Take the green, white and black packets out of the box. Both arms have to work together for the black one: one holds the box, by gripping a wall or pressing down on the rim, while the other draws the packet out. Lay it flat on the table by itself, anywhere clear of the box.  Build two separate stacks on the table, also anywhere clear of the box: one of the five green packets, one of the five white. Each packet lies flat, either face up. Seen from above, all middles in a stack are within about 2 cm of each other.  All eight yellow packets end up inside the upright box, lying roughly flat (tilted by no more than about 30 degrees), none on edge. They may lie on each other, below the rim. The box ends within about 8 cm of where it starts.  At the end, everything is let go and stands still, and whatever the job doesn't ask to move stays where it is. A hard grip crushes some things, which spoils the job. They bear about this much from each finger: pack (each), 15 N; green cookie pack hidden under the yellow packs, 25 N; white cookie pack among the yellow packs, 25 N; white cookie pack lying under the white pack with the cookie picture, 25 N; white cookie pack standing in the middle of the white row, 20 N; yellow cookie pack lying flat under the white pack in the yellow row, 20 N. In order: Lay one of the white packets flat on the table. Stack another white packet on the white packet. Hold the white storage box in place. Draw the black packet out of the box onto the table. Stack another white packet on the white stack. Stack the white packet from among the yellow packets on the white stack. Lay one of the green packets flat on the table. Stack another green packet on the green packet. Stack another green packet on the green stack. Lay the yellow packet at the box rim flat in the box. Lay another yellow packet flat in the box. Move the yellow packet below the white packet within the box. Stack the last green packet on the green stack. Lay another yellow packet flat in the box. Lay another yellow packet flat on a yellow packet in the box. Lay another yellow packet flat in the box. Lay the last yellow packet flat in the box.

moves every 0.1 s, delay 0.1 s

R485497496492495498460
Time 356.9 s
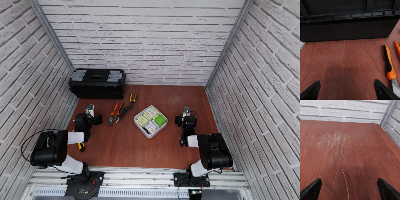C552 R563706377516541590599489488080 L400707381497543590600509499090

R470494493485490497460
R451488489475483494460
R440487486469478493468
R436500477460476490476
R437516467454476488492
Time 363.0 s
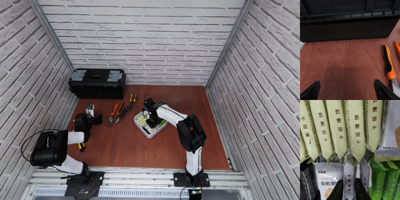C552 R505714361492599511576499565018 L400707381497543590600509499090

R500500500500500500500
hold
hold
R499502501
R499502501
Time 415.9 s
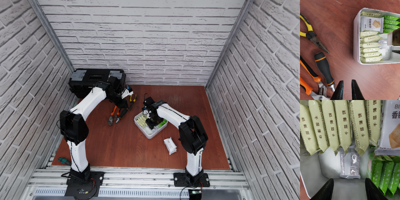C552 R505709358493599509577500564050 L460688382543589511564478426016

hold
R501509500500494499500
R502517500500488499500
R502528500500489499500
R501539498499492500500
R500539500499496500500
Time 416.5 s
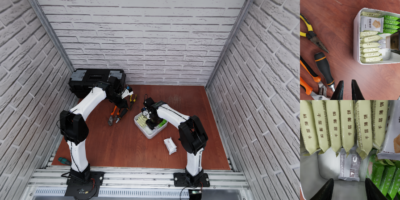C552 R506713358493599509571499571050 L460688382543589511564478426016

R498535503
R497523504
R498515503
R499511500
R501511498
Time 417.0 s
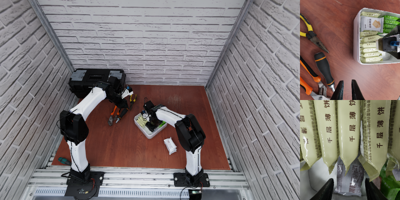C552 R505719359492599510570498572050 L460688382543589511564478426016

R502511497
R502511497
R501507498
R500503499
hold
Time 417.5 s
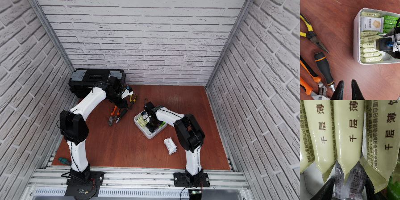C552 R505722359492599509570499572050 L460688382543589511564478426016

R500500500500500500495
R500500500499500500495
R500500499499500500495
R500500499499500500495
R500499500500500499495
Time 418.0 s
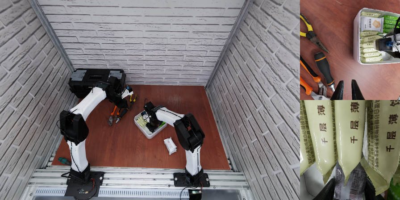C552 R505722359492599508569500572043 L460688382543589511564478426016

R500499500500500499495
R501499500500500499495
R500499500500500500495
hold
hold
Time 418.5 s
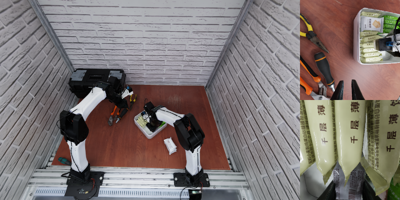C552 R505722359492599508569500572037 L460688382543589511564478426016

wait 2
R500488500
R500477500
R500448501
R499423501
R514416485502505501500
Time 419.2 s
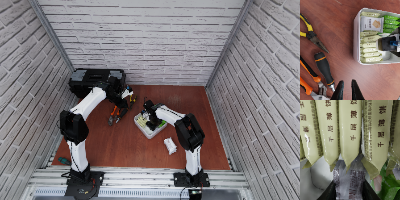C552 R504709360492599508570500572036 L460688382543589511564478426016

R530421465501509500500
R551449441499515498500
R560474432497520497500
R564498429497522497500
R561506434499524498500
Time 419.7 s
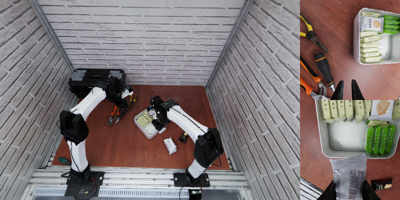C552 R519692341493599508579500562036 L460688382543589511564478426016

R549517450501521499500
R537526463502518500500
R521527483502512500500
R508523497504507501500
R500514508506504502500
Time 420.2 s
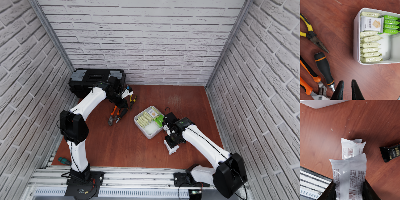C552 R534702323498600504588500547036 L460688382543589511564478426016

R498511510507503502500
R499511508506503502500
R499512507505503502500
R499508506505503501500
R499504506505502501500
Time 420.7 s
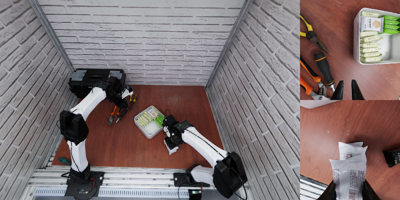C552 R534706324496600507589500546036 L460688382543589511564478426016

R499501506504502501500
R501501505504502501500
R501502504503502501500
R501502504503502501500
R501500503503502500500
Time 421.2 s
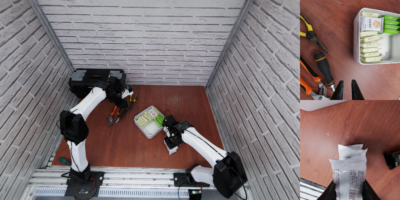C552 R534707325496600508589500545036 L460688382543589511564478426016

R500499503503501500500
R500498502
hold
hold
hold
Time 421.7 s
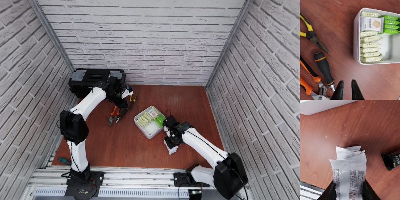C552 R534706326496599511590499544036 L460688382543589511564478426016

hold
R500493499499500500521
R500486499499500500521
R500474500499500500512
R499464501
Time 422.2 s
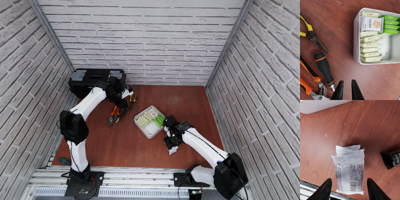C552 R534704326496599511590499544056 L460688382543589511564478426016

R491462517500498501500
R484465531499495500500
R476482550497493499500
R470497561497490498500
R468507566497489499500
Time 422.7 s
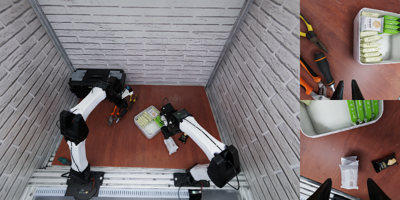C552 R527693341496599512589498546056 L460688382543589511564478426016

R465508570499487500500
R462507573500487502500
R461507574500487502500
R463512569499487502500
R467517564498487501500
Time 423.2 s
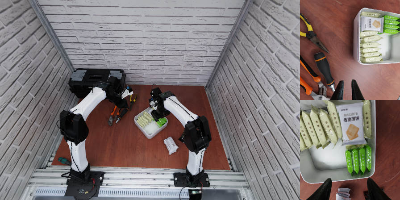C552 R512697373494599513582497557056 L460688382543589511564478426016

R479527540496490500500
R488534520495492500500
R497528500494495500500
R498517499496496501500
R498511500497497501500
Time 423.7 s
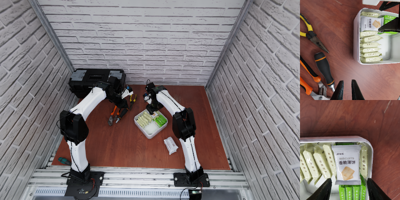C552 R507705383494599511578497563056 L460688382543589511564478426016

R498509500498498501500
R498509500497498501500
R498509500497498501500
R498508499497498501500
R499505500
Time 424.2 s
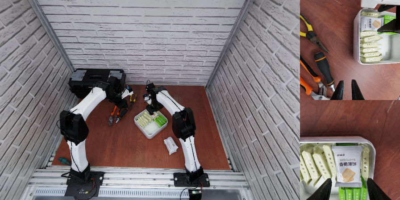C552 R507707383494599509577499564056 L460688382543589511564478426016

hold
R499498501
R499497501
R499498500
hold
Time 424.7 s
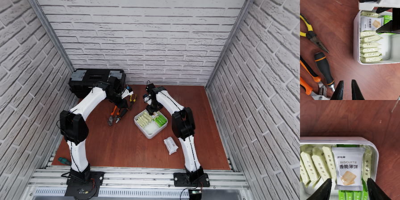C552 R506707384493599509576500564056 L460688382543589511564478426016

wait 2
R498502501
R495503503
R495505503
R497506501
R499508499
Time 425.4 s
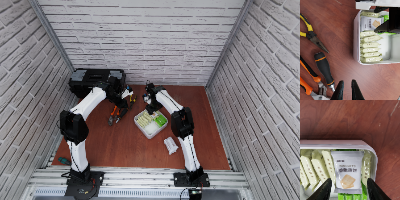C552 R505708385493599509576500565056 L460688382543589511564478426016

R499511500
R499516499
R500519499
R499515500
R498509501
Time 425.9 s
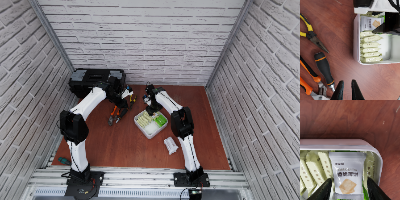C552 R506712384493599508576500564056 L460688382543589511564478426016

R498506502
R499506501
R499506500
R499506499
R499505499
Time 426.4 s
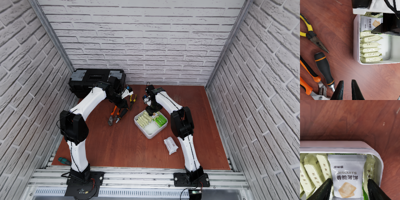C552 R505712385493599509576500564056 L460688382543589511564478426016

R499503499
R500503499
R500503498500501499495
R500503498500501499495
R500502498499501499495
R499502497499500500495
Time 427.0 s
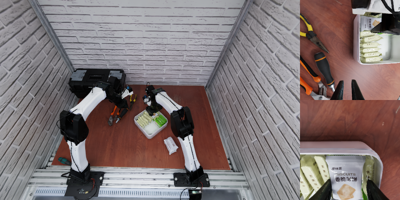C552 R506713385494599510577499564051 L460688382543589511564478426016

R499502497499500500495
R498502497499500501495
R498502497499500501495
R498502496499500501495
R498502496498500501495
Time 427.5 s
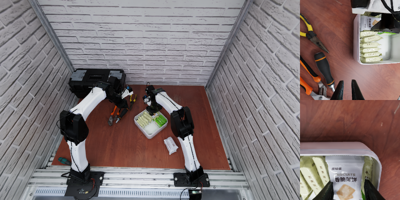C552 R506713386494599510577498564043 L460688382543589511564478426016

R498501496498500500495
R498501496498500500495
R499501496
R499501497
R499501497
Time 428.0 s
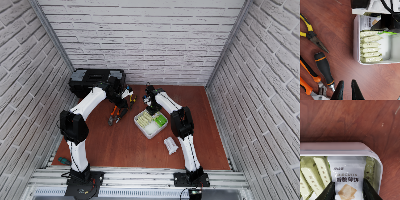C552 R506713385493599510577499564039 L460688382543589511564478426016

R499490497
R499478497
R501447494
R503418491
R517421465500504500500
R533442435497507498500
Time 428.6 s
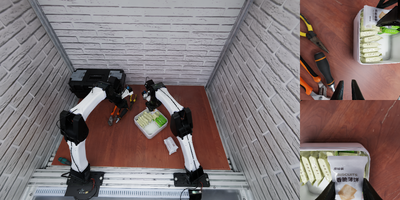C552 R504694388489598516577498564039 L460688382543589511564478426016

R546473408493509496500
R542476415499510499500
R536476427506511502500
R535478432508511502500
R535485434508512502500
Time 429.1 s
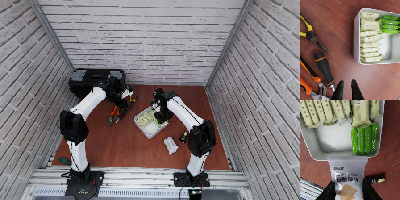C552 R522689349496600504584502555039 L460688382543589511564478426016

R536492433507512501500
R531507444506511501500
R525518456505509501500
R514520479504506501500
R505515496504504500500
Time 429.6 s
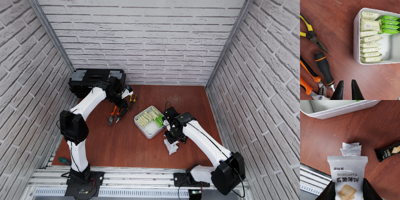C552 R534695324496600505589501546039 L460688382543589511564478426016

R499508507506502501500
R498505508506502501500
R499507505505501501500
R500506505505501500500
R500502505504501500500
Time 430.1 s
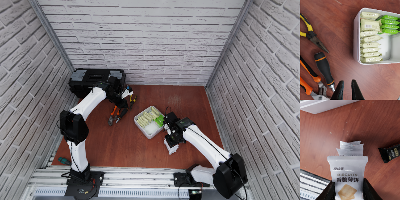C552 R534701325496600507590501544039 L460688382543589511564478426016

R500497505504500500500
R500494505504500500500
R501494504504500500500
R501495503503500500500
R501495503503500500500
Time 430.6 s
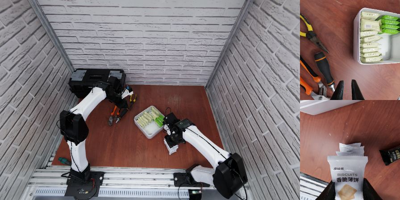C552 R534702325495600508590500544039 L460688382543589511564478426016

R501495502
R501495502
R500495502
R500496501
R499498501
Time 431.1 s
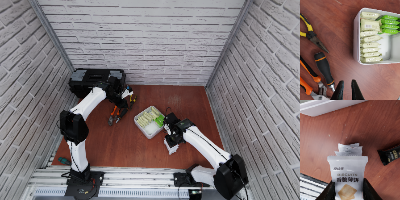C552 R534701326496599510590499544039 L460688382543589511564478426016

R499498501
R499498501
R499498500
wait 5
R501493499500500500511
R500486500500500500511
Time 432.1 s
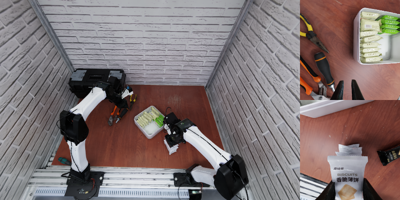C552 R534700326495599511590499544042 L460688382543589511564478426016

R500477500500500500507
R501472499
R495475511498498499500
R489479524497495498500
R480498544496491497500
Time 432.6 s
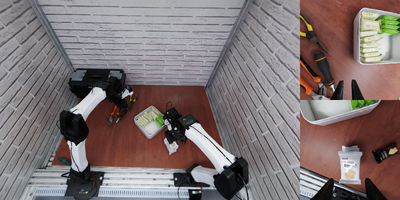C552 R531688331493599514589500545049 L460688382543589511564478426016

R474515555496488497500
R472528562497487498500
R469531568499485500500
R469531565501486502500
R471533561502486503500
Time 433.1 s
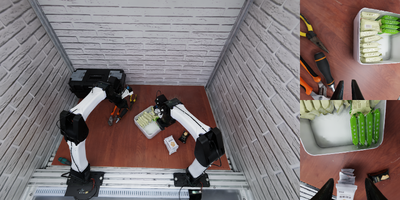C552 R520696354496600509582498557049 L460688382543589511564478426016

R481536539501490503500
R489538522500493502500
R496528509500496502500
R498520504
R499516502
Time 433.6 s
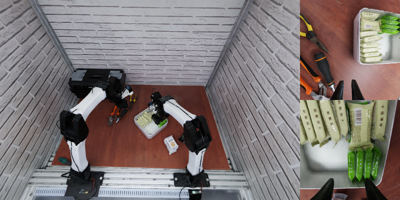C552 R515704364494599511577497564049 L460688382543589511564478426016

R500514501
R501514499497500501500
R501514498496500501500
R502513498496500500500
R501509498
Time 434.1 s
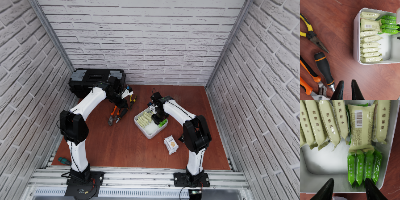C552 R515707365493599510577499564049 L460688382543589511564478426016

R500504499
hold
hold
hold
hold
R502501502501500500460
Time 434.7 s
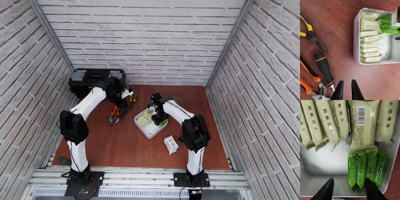C552 R515708364493599509577500564040 L460688382543589511564478426016

R503503504501500500460
R503504504500500500474
R502505503500500500495
R501508501
R500510500
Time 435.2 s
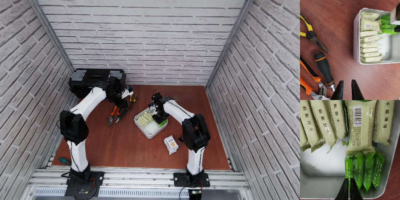C552 R516709365493599509577500564002 L460688382543589511564478426016

R500512500
R500513501
R500509501
R500505501
R500502501
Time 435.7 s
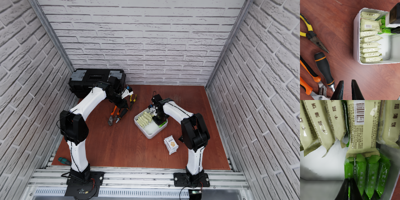C552 R516712365493599509577500564002 L460688382543589511564478426016

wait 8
R493500494
R486498488
R481495483
R476492480
R482492483
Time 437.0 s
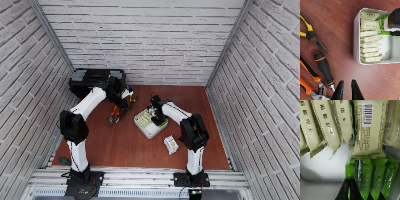C552 R511713362493599508576500565002 L460688382543589511564478426016

R491492489
R498491495501503500500
R500490497501503500500
R504487501
R509483505
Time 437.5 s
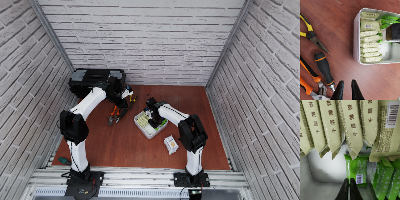C552 R509714360493599507576500565002 L460688382543589511564478426016

R508483504
R505483504
R500484502
R498484502503499501500
R498484502503499501500
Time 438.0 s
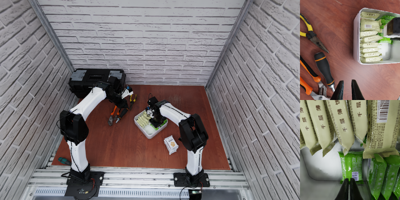C552 R511713361494600506577501564002 L460688382543589511564478426016

R498484502503499501500
R498485502503500501500
R499488501
R500493500
R501498500
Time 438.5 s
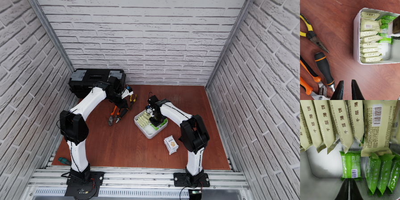C552 R511709361492599509577500564002 L460688382543589511564478426016

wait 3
R503502501
R505503501
R505504501
R503506500
R503519500
R503533500
R503533500
R501526502
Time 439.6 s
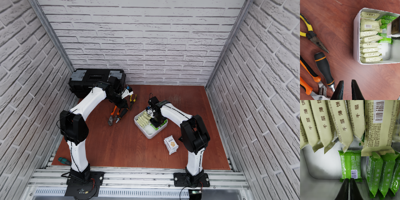C552 R512714360493599509577500564002 L460688382543589511564478426016

R500520505
R501520503
R503520501
R503519499497499498500
R503517499497499498500
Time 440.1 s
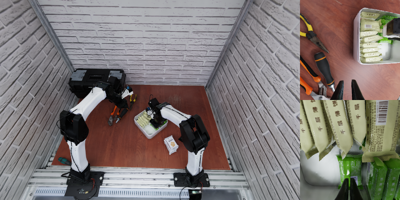C552 R511716361492599511577499564002 L460688382543589511564478426016

R503515499498499498500
R503514499
R503513499
R503513498
R503509498
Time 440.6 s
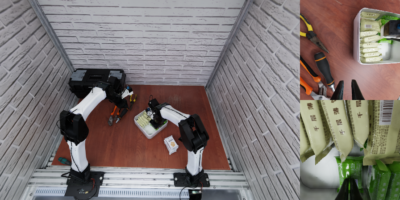C552 R512718361493599510576499565002 L460688382543589511564478426016

R502504499
R501502499
R501502499
hold
R501502499
R501503499
R501503499
R501502499
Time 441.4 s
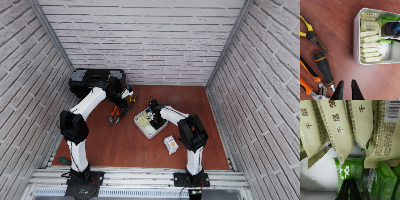C552 R512719361493599510576499565002 L460688382543589511564478426016

R501502499
R501502499
R501502499
R501502499
R501502499
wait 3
R496500495
R491500491
R486499487
R483498484
R485498485
R487498487
R491497490498501503500
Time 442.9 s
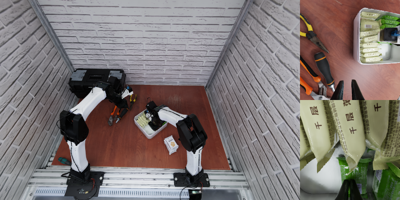C552 R510720360496599511576496564002 L460688382543589511564478426016

R491497491498500503500
R492487491498500503500
R492477491498500503500
R494465494498500503500
R497454497498500503500
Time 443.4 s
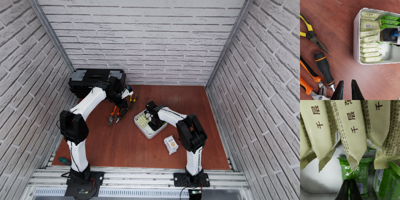C552 R510719359496600509577497564002 L460688382543589511564478426016

R496458499500500504500
R494466499502499504500
R496475497502499504500
R495478499502499504500
R493478501503499504500
